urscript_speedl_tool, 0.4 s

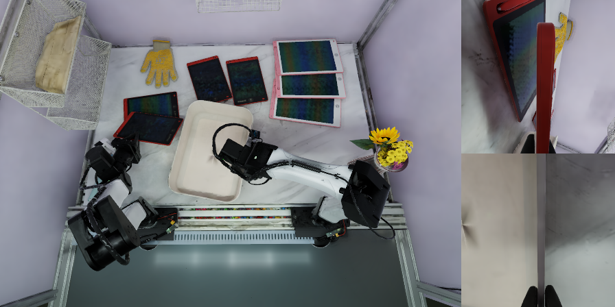R 38 829 215, -10 97 23, 97 14 -19, 5. L -356 828 330, 18 39 90, -3 -92 40, 5. Camera 911, -1 95 30, 100 1 0

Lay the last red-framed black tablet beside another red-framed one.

speedl(in_tool([0.000, 0.000, 0.000, 0.00, 0.00, 0.00]), a=5) # right
rq_move(254) # right
speedl(in_tool([0.004, -0.036, 0.013, 0.07, 0.01, -0.01]), a=5) # left
rq_move(255) # left
